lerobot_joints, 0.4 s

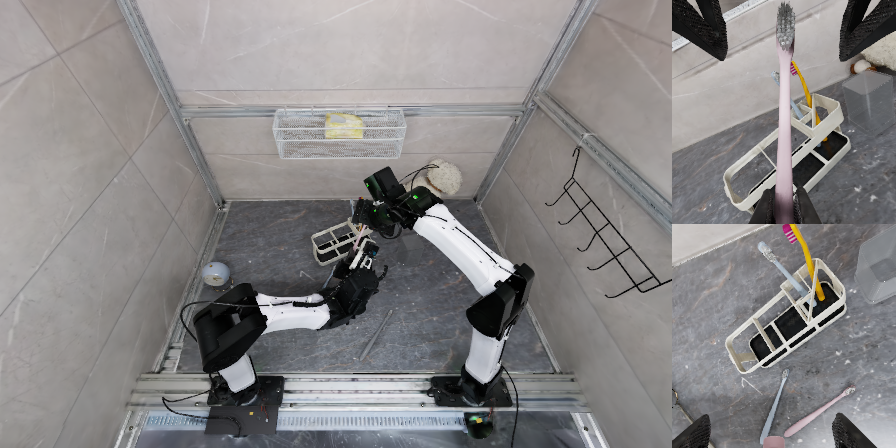R joints 37 107 114 -61 5 48, 390 -28 273, 52 29 -81, -11 -91 -40, 74. L joints -61 95 50 26 -57 8, 326 8 206, 98 -4 -18, -11 -91 -40, 10. Camera -135 56 877, 65 1 -76, 0 -100 -1
{"right_j1.pos": 37.3, "right_j2.pos": 107.4, "right_j3.pos": 114.1, "right_j4.pos": -60.6, "right_j5.pos": 4.8, "right_j6.pos": 47.9, "right_grip.pos": 78, "left_j1.pos": -60.9, "left_j2.pos": 95.3, "left_j3.pos": 49.9, "left_j4.pos": 26.3, "left_j5.pos": -57.4, "left_j6.pos": 7.9, "left_grip.pos": 11}

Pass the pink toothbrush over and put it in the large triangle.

{"right_j1.pos": 37.5, "right_j2.pos": 107.3, "right_j3.pos": 114.2, "right_j4.pos": -60.8, "right_j5.pos": 4.9, "right_j6.pos": 48.0, "right_grip.pos": 34, "left_j1.pos": -60.9, "left_j2.pos": 95.3, "left_j3.pos": 49.9, "left_j4.pos": 26.1, "left_j5.pos": -57.4, "left_j6.pos": 7.9, "left_grip.pos": 0}
